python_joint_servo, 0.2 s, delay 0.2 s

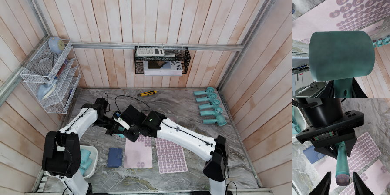R joints 60 112 110 -57 8 -3, 271 104 212, 38 36 -85, 83 -54 14, 42. L joints -8 100 74 -61 52 -72, 300 131 151, -8 -78 -62, 91 -31 27, 23. Camera -93 48 896, 64 -3 -76, -2 -100 3
right.servo_j([1.047, 1.962, 1.913, -0.988, 0.146, -0.049])
right.gripper.move(0.042)
left.servo_j([-0.134, 1.750, 1.288, -1.072, 0.911, -1.263])
left.gripper.move(0.023)

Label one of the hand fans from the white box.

right.servo_j([1.051, 1.905, 1.886, -0.982, 0.149, -0.048])
left.servo_j([-0.134, 1.751, 1.285, -1.064, 0.889, -1.260])
left.gripper.move(0.000)
